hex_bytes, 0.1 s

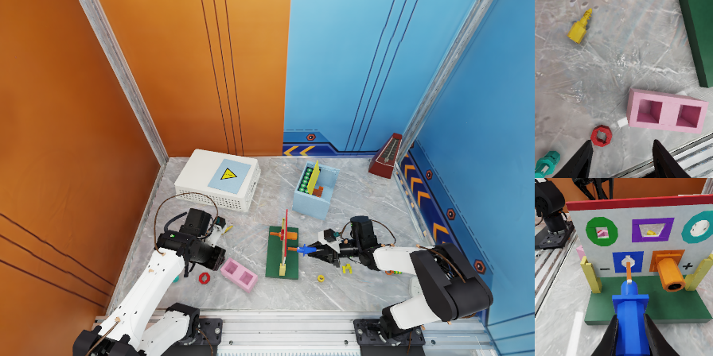R 148 806 350, -95 31 7, 8 1 100, 24. L -174 777 318, 19 95 25, 91 -7 -41, 57. Camera 900, 0 77 64, 100 0 0

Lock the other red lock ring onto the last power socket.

800800800800800800FF97D07BB85582577075E619
